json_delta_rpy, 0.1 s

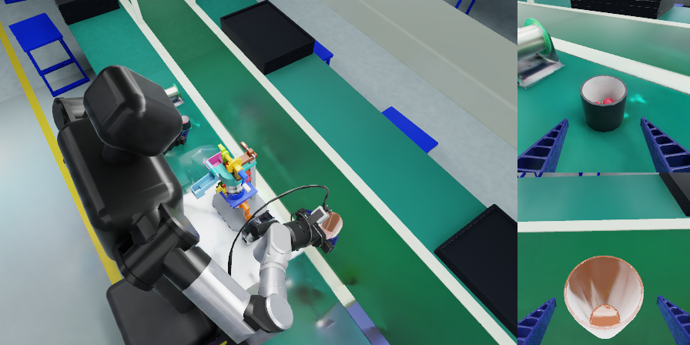R 485 -273 140, 87 -1 -50, -1 -100 0, 102. L 277 499 30, 81 54 -25, 55 -83 0, 75. Camera 26 -536 1228, 29 45 -84, 83 -55 0

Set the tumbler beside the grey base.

{"right": {"position": {"x": 2.1, "y": 0.4, "z": -1.6}}}
